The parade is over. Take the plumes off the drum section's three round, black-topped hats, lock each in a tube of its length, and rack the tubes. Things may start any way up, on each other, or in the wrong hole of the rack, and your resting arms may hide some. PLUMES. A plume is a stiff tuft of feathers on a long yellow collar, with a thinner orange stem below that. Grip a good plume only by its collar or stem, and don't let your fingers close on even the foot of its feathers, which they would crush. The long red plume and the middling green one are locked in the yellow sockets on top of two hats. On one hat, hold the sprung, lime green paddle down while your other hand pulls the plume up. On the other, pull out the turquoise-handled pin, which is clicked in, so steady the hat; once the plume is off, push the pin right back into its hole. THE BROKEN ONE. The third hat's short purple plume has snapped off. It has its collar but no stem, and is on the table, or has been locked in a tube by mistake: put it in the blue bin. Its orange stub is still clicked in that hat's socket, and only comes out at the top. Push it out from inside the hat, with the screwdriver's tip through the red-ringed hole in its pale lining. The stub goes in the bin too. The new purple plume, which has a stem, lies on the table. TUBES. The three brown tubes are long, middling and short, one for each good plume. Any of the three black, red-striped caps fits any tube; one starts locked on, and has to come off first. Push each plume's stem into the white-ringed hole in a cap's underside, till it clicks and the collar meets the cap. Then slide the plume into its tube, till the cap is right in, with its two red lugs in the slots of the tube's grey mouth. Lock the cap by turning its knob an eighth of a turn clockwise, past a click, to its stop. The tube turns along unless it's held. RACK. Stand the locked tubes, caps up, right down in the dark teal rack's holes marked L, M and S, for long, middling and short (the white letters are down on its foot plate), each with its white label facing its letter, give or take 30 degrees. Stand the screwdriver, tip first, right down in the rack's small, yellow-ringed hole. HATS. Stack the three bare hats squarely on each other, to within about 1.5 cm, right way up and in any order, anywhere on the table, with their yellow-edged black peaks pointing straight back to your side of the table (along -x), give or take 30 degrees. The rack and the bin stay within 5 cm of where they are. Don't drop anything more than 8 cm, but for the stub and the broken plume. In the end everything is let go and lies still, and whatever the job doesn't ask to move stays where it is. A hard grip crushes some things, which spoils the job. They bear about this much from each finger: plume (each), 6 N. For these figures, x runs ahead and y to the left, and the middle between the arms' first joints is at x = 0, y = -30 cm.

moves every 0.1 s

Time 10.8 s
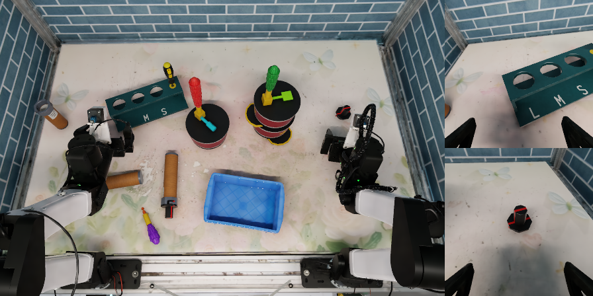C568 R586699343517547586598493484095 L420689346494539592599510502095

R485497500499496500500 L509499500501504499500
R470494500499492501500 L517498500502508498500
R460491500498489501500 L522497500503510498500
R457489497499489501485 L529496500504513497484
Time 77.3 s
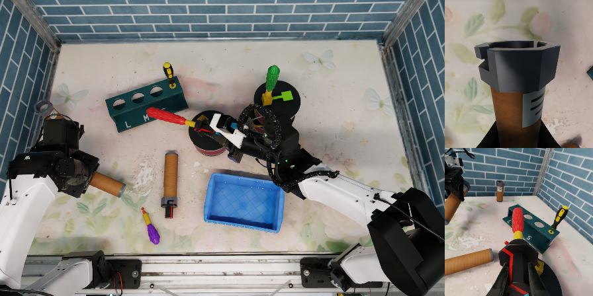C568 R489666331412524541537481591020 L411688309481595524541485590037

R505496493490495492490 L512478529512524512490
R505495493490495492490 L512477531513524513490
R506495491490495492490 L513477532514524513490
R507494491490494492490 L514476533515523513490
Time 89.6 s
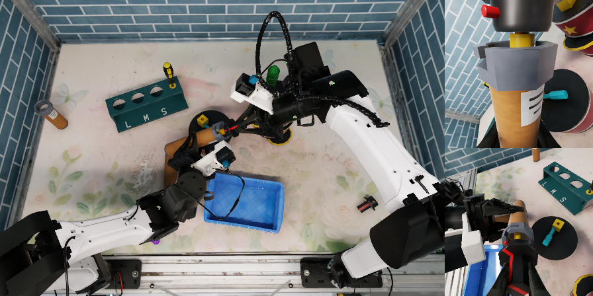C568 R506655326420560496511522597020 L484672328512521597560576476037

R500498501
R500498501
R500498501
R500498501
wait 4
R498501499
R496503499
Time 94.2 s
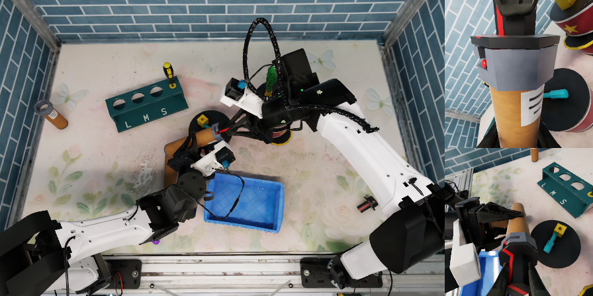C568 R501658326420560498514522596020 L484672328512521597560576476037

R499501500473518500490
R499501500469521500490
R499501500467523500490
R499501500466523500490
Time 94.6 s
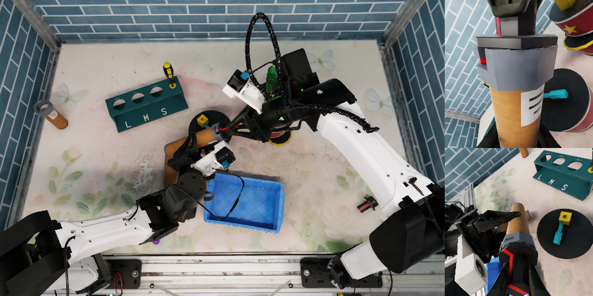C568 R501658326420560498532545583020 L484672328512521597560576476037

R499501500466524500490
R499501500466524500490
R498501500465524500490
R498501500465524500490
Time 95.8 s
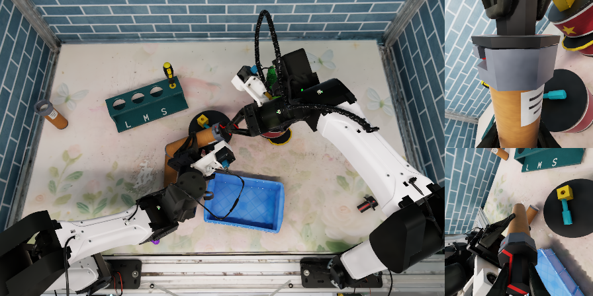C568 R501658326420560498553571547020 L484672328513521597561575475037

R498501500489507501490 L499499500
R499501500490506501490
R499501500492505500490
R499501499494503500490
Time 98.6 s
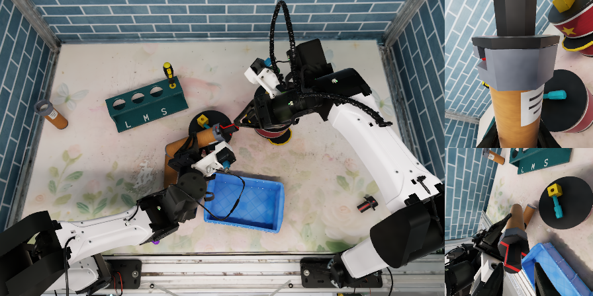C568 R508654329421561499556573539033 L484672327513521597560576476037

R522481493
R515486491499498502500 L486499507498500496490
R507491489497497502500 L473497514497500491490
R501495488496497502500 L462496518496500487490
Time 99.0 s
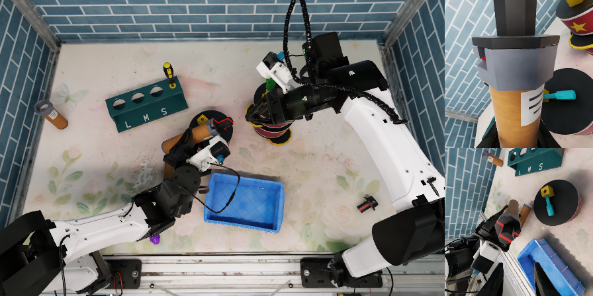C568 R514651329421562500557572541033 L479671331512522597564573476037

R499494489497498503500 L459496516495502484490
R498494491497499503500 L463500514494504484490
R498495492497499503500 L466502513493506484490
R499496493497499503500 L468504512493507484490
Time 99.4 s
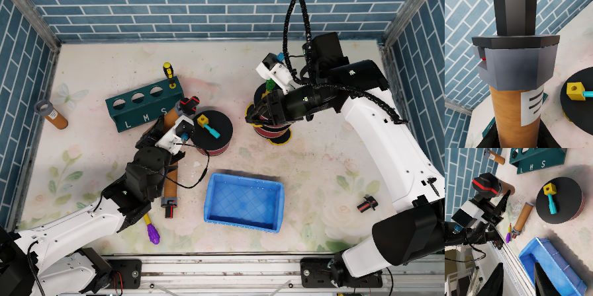C568 R513651328421561499555573541033 L464668339512523597576561476037

R499496494498500502500 L470504511493507484490
R500497496 L471503511493508483490
R500498497 L472502510494508483490
L472499509494508483490
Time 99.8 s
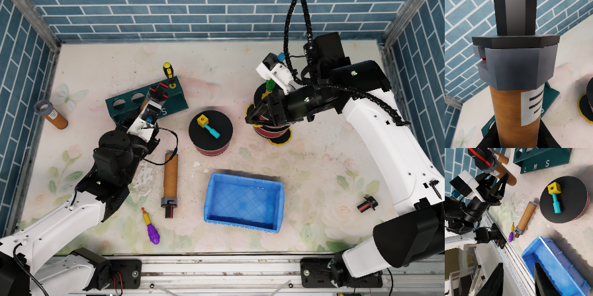C568 R513649327420559498554574541033 L449669345515527595585546473037

R500503499 L474495508495509483490
R500504500 L475490508497509483490
R500502501 L475484509499508483490
L475481509500508484490
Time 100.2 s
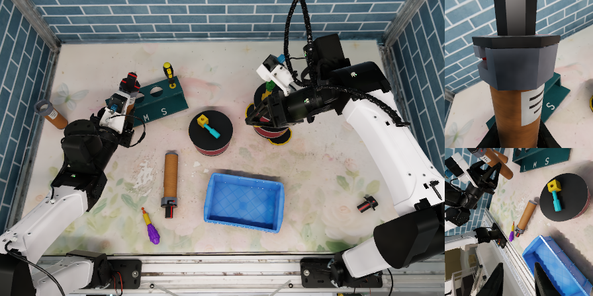C568 R513650327420560497554574539033 L435668349520529594591531471037

L474482510499508485490
L476486510498509486490
L481490508498509487490
L488494505498509489490
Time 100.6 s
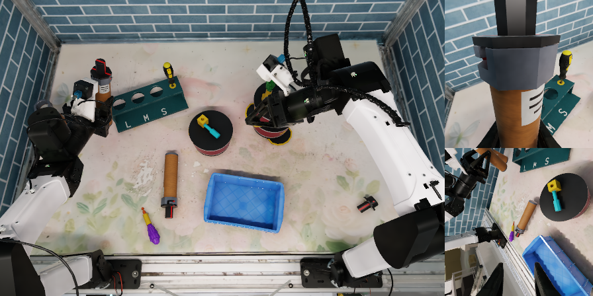C568 R513650327420560498554574539033 L423664354524528593594518470037

L496498507498508489490
L500499509498508490490
L501500510499507491490
L500499509500506492490
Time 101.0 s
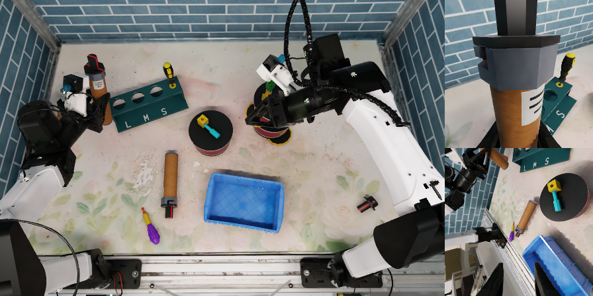C568 R513650327420560497554574539033 L421666357530529591594507466037

L500497508501505494490
L500494508502504495490
L500492508503504495490
L499491508504503496490
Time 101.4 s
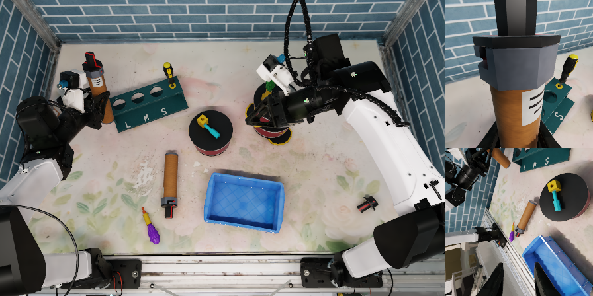C568 R513650327420560498554574539033 L420667359533530590594500465037

L499492507504503496490
L501492505504503498490
L502491503504503499490
L502490502505503500490
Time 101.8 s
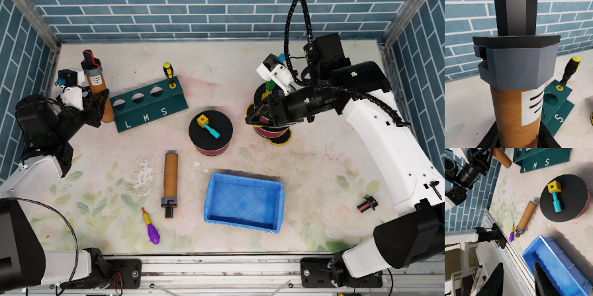C568 R513649327420559498554574540033 L419668360534529589594497465037

L502490501505503500490
L502491501505503500490
L502492501504503500490
L501494501503502501490
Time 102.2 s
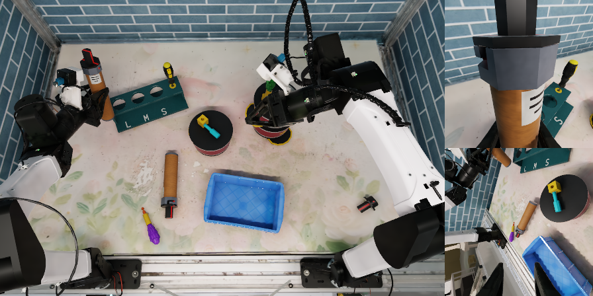C568 R513649327420559498554574540033 L420666361535527590593498464037

L501496500
L500497500
hold
hold
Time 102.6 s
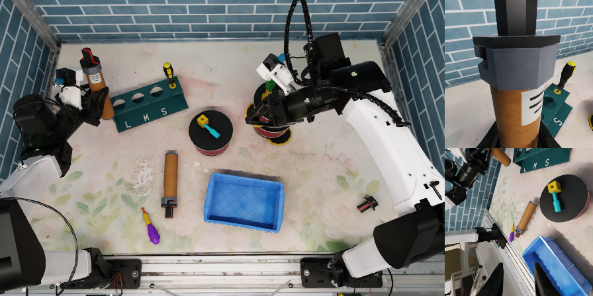C568 R513649327420560498554574540033 L420665361536526590593498463037

hold
hold
hold
L503504509501500500490
L505507517
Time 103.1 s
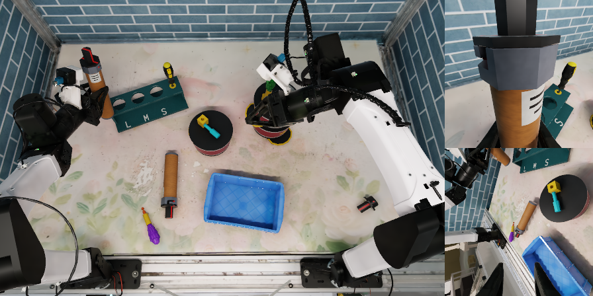C568 R513649327420560498554574540033 L420665362536525590593499463037

L508511523
L509512523
L510509520
L507506518
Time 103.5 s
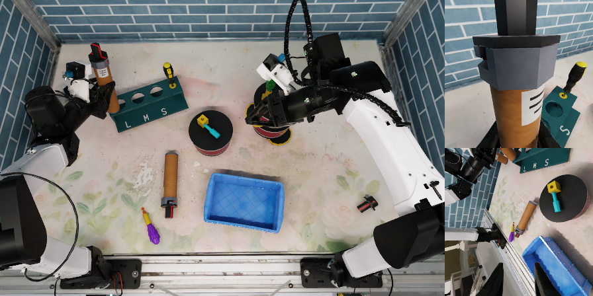C568 R513649327420560498554574540033 L422669368538525589592499461037

L505505515
L504505513
L503505510
L503506509
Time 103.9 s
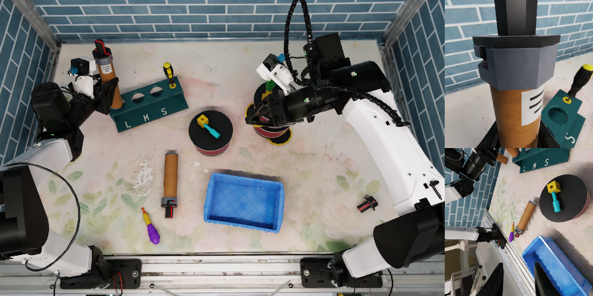C568 R513649327420560498554574540033 L423670372537525589592500461037

L502505507501498499490
L503505506
L501507503502498498490
L500508500504497498490
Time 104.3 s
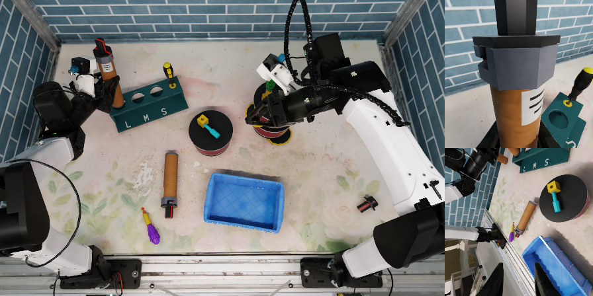C568 R513649327420560498554574540033 L424670373538522590592499461037

L499510498506498498490
L497513495507497498490
L497514495505497498490
L498514497503497498490
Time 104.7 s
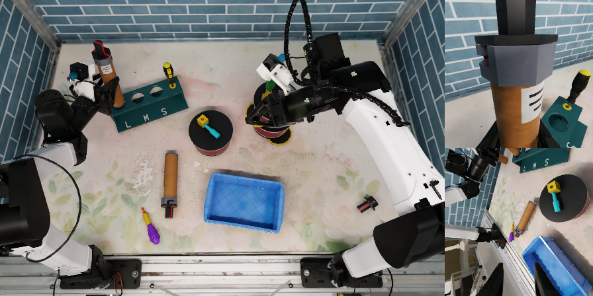C568 R513649327420560498554574540033 L424670372539514591592500461037

L498514499
L498515499498497499490
L498515499498497500490
L499515499497497500490
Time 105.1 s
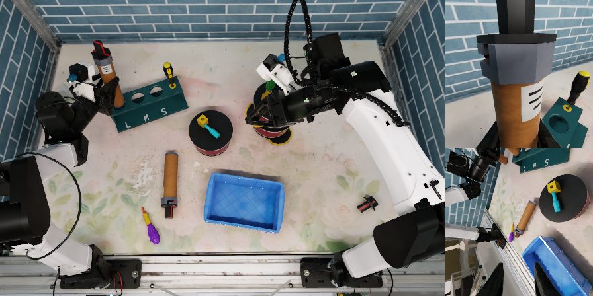C568 R513649327420560498554574540033 L424670372539512591592500461037

L499515499497497500490
L498515499497497500490
L498515499497497500490
L498514499497498500490
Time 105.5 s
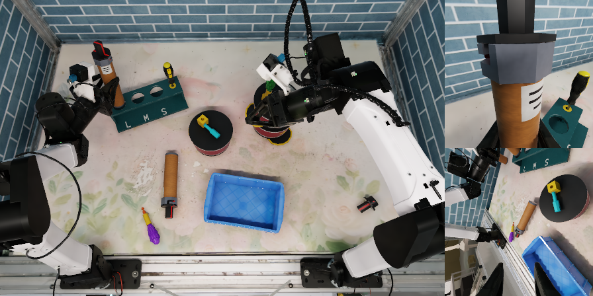C568 R513649327420560498554574540033 L424670372539512591592501461037

L499508501491497502490
L499501502485497504490
L498500499485497504490
L497500494489497503490
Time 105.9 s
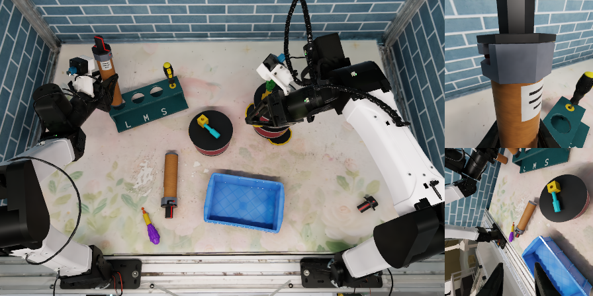C568 R513649327420560498554574540033 L423669373537519591593500462037

L498502488493498502490
L498502487495499501490
L499501489496499501490
L501500490
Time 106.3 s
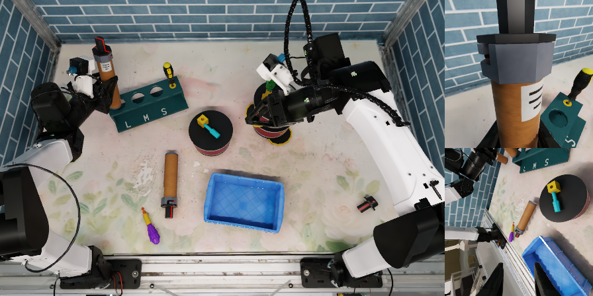C568 R513649327420560498554574540033 L423669372537523590593500462037

L500501492
L500501493
L500500493
L500500493
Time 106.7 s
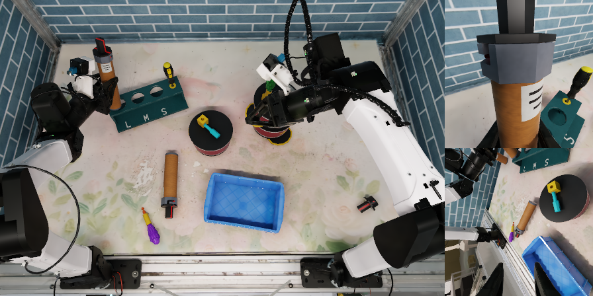C568 R513649327420560498554574540033 L423669371537524590593500462037

L500499494
L499500497
L499501499
L500502499
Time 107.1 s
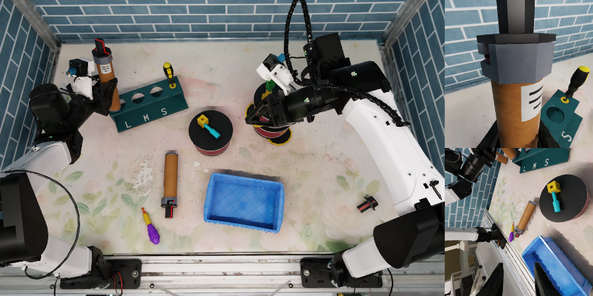C568 R513649327420560498554574540033 L423669370536525590593500463037

hold
hold
hold
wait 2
L501500503504501499490
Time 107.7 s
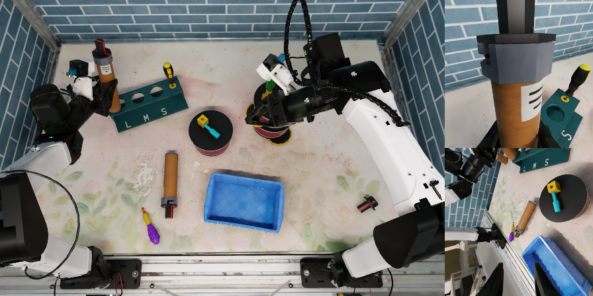C568 R513649327420560498554574540033 L423669370536525590593499463037

L502501505507501498490
L503503508506501498490
L504507511504501498490
L504509511
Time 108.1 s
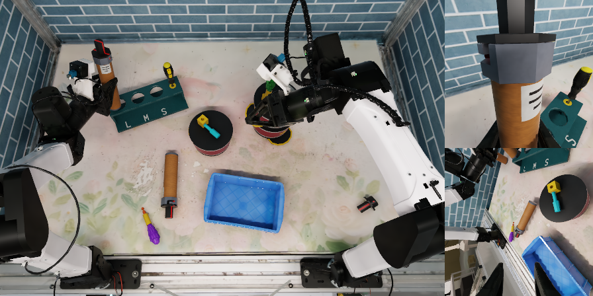C568 R513649327420560498554574540033 L423670371536521591593501463037

L503508511
L503505510
L504504510502500498490
L503505508504500497490
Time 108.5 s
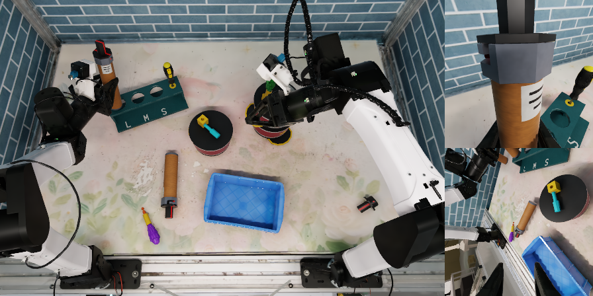C568 R513649327420560498554574540033 L423671372536520591593501463037

L502506505505500496490
L500508502506500496490
L500512499506501496490
L499513498505501496490
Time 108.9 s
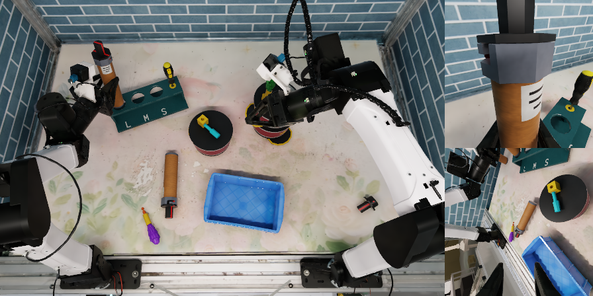C568 R513649327420560498554574540033 L424670372536512592593501463037

L501513499503501497490
L500514501
L500514502
L500514503
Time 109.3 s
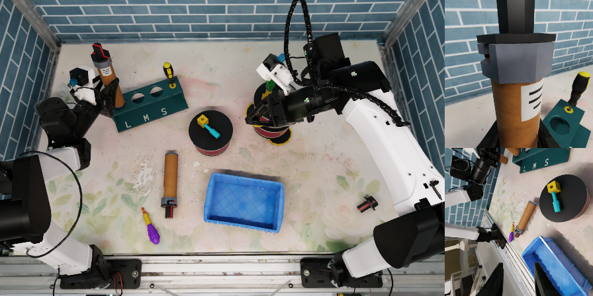C568 R513649327420560498554574540033 L424670371537508593593502463037

L501514503
L501514503
L500514503
L499514503497500499490
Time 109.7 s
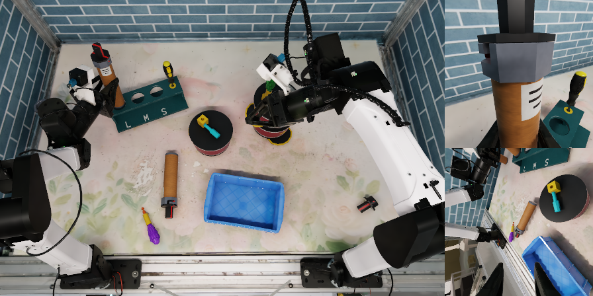C568 R513649327420560498554574540033 L423670371537507593593501463037

L499514503497500500490
L499507505491500502490
L498500508485500504490
L497500505485500504490
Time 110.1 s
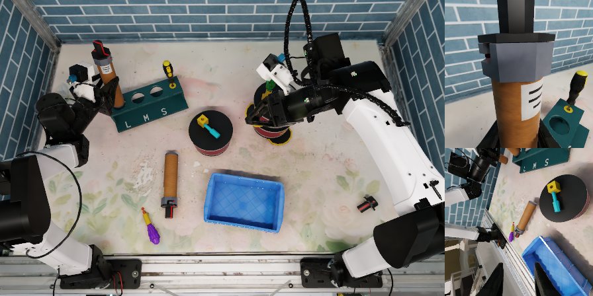C568 R513649327420560498554574540033 L423669372538513592593500462037

L496500499490499503490
L497502493494500502490
L497501492496500501490
L496498492
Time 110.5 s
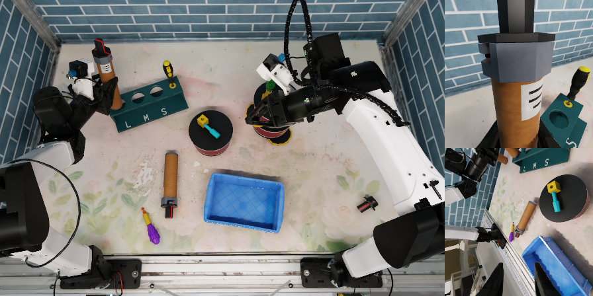C568 R513649327420560498554574540033 L423670371537520591593499463037

L498496494
L499496496
L500497497
L500497497
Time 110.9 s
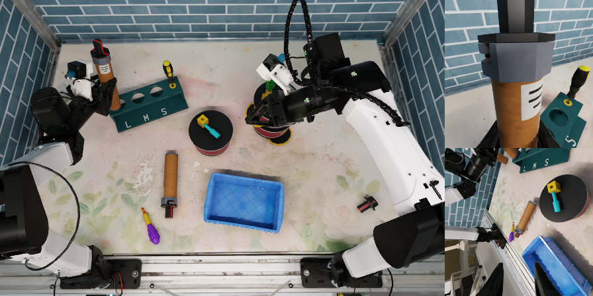C568 R513649327420560498554574540033 L422670371536520591593499463037

L500497497
L500496498
L501497499
L501499499
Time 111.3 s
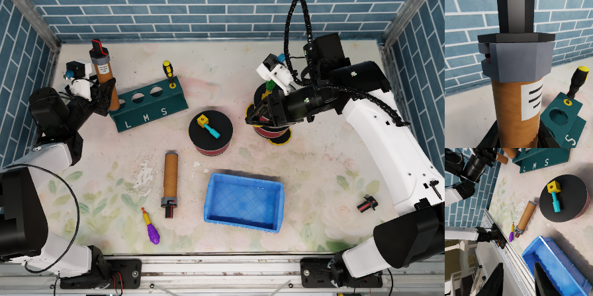C568 R513649327420560498554574540033 L422669370536520591593500463037

hold
hold
hold
hold
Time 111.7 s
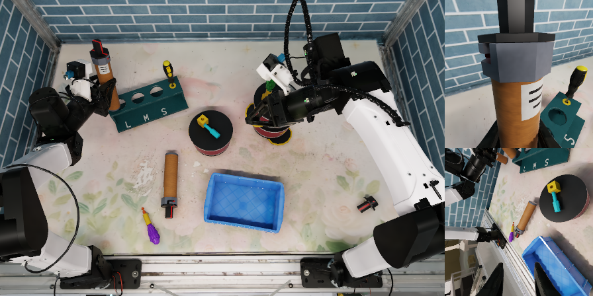C568 R513649327420560498554574540033 L422669370537520591593499462037

L501501502501500500490
L502503504502500500490
L503504507
L504506510
L504509511
L503510512
